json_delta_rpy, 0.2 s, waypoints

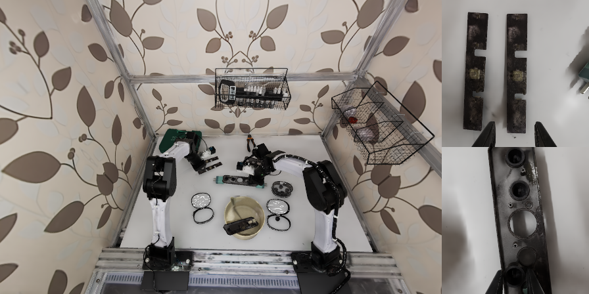R 357 -61 51, 8 42 -90, 96 -26 -4, 20. L 451 196 53, 18 -25 -95, -87 -50 -3, 37. Camera -145 48 887, 66 4 -75, 1 -100 -4

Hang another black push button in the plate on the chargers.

{"right": {"position": {"x": 16.2, "y": 8.6, "z": 3.4}, "rotation": {"roll": 0.9, "pitch": -3.0, "yaw": -1.2}, "grip": 0.18}, "left": {"position": {"x": 0.0, "y": -0.2, "z": 0.0}, "rotation": {"roll": -0.1, "pitch": -0.1, "yaw": 0.0}, "grip": 0.41}}
